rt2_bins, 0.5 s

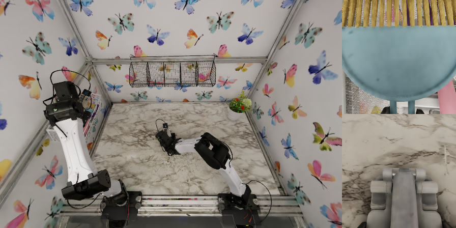R 386 86 20, 79 15 -59, 20 -98 2, 63. L 250 477 389, 44 56 -71, -1 -78 -62, 24. Camera -148 28 881, 65 3 -76, 3 -100 -2

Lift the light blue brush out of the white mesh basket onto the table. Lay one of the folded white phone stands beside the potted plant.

0 127 128 128 126 131 129 195 127 121 141 130 126 128 255
